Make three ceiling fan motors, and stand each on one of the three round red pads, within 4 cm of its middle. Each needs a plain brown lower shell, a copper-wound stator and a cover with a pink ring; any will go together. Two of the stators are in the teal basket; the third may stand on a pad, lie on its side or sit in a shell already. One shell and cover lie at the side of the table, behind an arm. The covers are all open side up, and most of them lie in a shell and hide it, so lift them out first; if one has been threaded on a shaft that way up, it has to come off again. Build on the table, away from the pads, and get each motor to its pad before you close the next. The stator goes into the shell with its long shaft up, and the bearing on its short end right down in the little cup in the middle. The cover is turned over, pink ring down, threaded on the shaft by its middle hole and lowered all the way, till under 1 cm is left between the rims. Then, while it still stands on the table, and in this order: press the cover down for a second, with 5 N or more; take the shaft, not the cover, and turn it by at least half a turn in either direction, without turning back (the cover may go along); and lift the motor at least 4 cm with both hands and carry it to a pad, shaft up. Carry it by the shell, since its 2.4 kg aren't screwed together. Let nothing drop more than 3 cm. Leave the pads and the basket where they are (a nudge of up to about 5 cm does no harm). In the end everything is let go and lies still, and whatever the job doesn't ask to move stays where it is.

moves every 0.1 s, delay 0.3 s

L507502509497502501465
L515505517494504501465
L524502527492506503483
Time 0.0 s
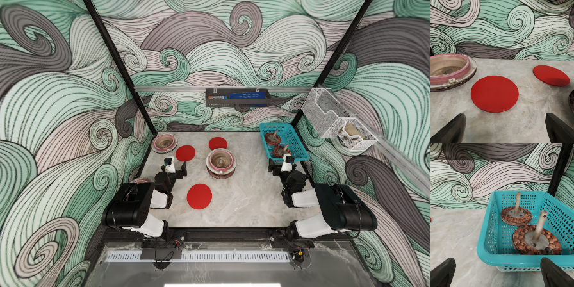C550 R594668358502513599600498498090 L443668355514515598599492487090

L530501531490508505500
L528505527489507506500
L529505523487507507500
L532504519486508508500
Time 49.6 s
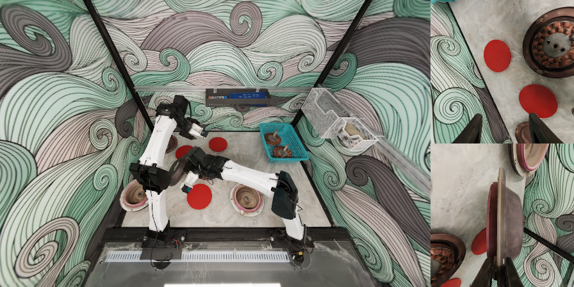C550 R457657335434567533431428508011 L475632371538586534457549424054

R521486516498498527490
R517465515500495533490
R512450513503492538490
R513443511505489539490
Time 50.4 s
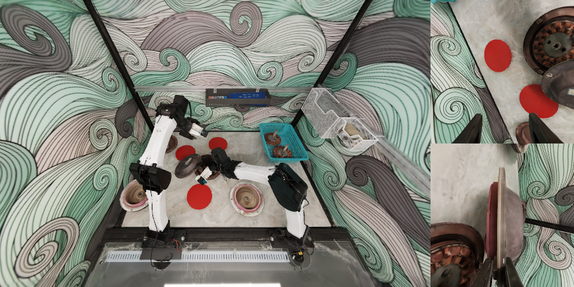C550 R472670350418548531457412520011 L475632371538586534457549424054

R521469491508481522490
R526481490507479519490
R525493485506478515490
R531507486504478511490
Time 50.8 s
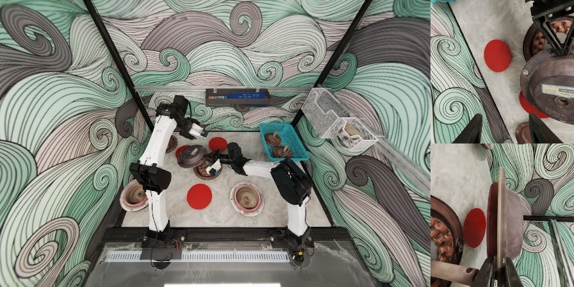C550 R482661359407523528480403514011 L475632371538586534457549424054

R537517490503480508490
R539522492502481506490
R539526492502483504490
R534527491501485502490
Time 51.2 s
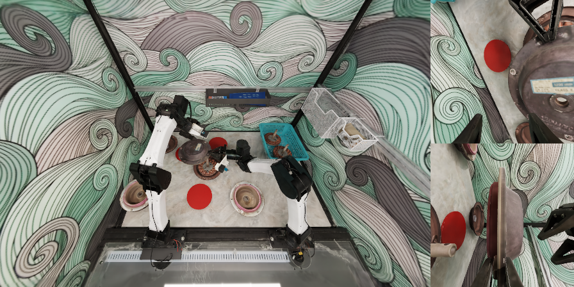C550 R489654361401505514495400503011 L475632371538586534457549424054

R526526490500487501490
R516528489498490499490
R509529492495493498490
R505530495493496497490
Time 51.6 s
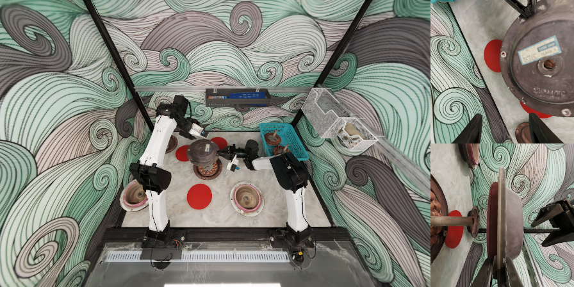C550 R503658362400497499503400494011 L475632371538586534457549424054

R503527498491499497490
R502529500489501497490
R501530501488502496490
R501532503487503496490
